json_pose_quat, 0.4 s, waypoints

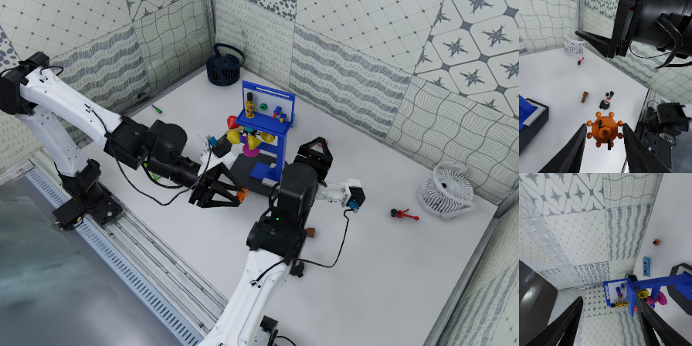R 327 -194 303, 93 35 -12, -16 7 -98, 67. L 184 -97 220, 43 -80 -41, -78 -56 27, 47. Camera -112 -423 856, 46 40 -79, 66 -75 0
{"right": {"position": [0.327, -0.194, 0.303], "rotation": [0.566, -0.588, 0.466, -0.343], "gripper": 0.067}, "left": {"position": [0.184, -0.097, 0.220], "rotation": [0.345, 0.778, -0.317, 0.419], "gripper": 0.047}}

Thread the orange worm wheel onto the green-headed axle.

{"right": {"position": [0.301, -0.170, 0.330], "rotation": [0.627, -0.625, 0.389, -0.256]}, "left": {"position": [0.212, -0.078, 0.302], "rotation": [0.416, 0.673, -0.310, 0.528], "gripper": 0.000}}
